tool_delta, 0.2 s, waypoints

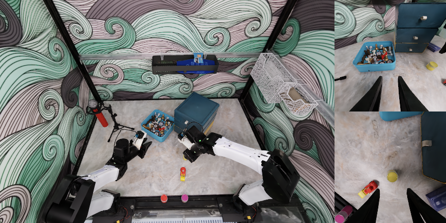R 113 783 370, -24 94 25, 71 0 70, 56. L -118 751 428, 60 33 73, 77 0 -63, 32. Camera 871, -1 76 65, 100 1 0

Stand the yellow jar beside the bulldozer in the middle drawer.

R494499506500498501501 L500500500500500500501
